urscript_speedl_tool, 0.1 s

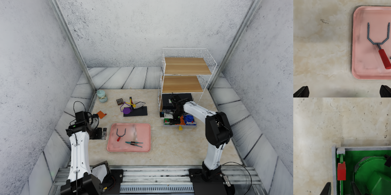R 178 823 471, -27 96 1, 6 1 100, 26. L -310 734 331, 0 95 32, 100 0 2, 93. Camera 890, 0 75 66, 100 0 0

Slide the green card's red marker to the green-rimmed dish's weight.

speedl(in_tool([0.014, -0.007, 0.001, 0.00, 0.00, 0.00]), a=5) # right
rq_move(183) # right
speedl(in_tool([0.000, 0.000, 0.000, 0.00, 0.00, 0.00]), a=5) # left
rq_move(0) # left
